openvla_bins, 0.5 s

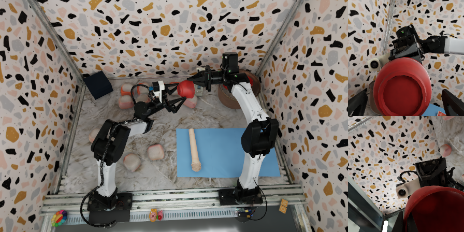R 70 -158 829, -100 8 6, 10 81 58, 6. L 29 -107 845, 87 -46 -17, 26 72 -64, 94. Camera 978, 1 -49 -87

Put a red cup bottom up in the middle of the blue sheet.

128 128 128 128 128 128 1 136 127 130 128 128 128 255
